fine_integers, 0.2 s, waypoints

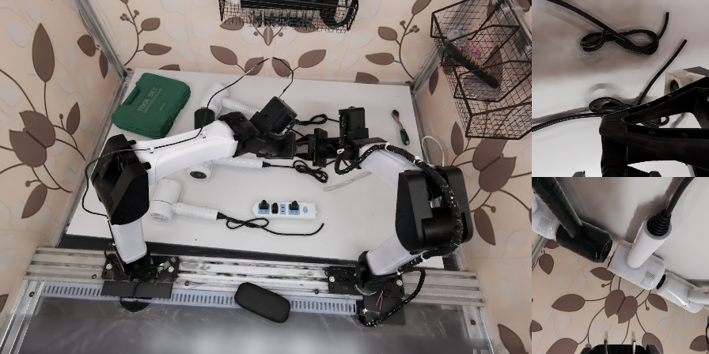R 335 -97 133, 24 85 -48, -89 -1 -45, 27. L 318 -79 154, 38 -45 -81, -20 -89 40, 34. Camera -131 -35 833, 47 2 -88, 5 -100 1
33531,-9718,13342,-16727,12745,4599,2685,31775,-7913,15434,26184,-1558,5931,3449

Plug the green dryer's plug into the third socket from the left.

33532,-9510,13748,-16706,12538,4719,1622,32593,-8351,15034,26158,-1584,6020,3366
